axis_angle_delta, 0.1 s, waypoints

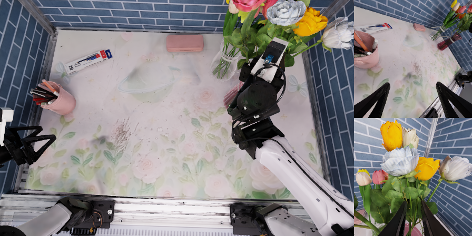R 436 -255 318, 84 -54 3, -54 -82 19, 28. L 236 380 196, 59 -59 -54, -35 -80 49, 92. Camera 146 -9 747, 26 0 -96, 3 -100 1

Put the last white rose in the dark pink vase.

right position: -1.2 0.7 -0.5; rotation: 0.67 0.74 -0.05 0.6; gripper: 2.8
left position: 0.0 0.0 0.0; rotation: -0.30 0.76 -0.57 0.7
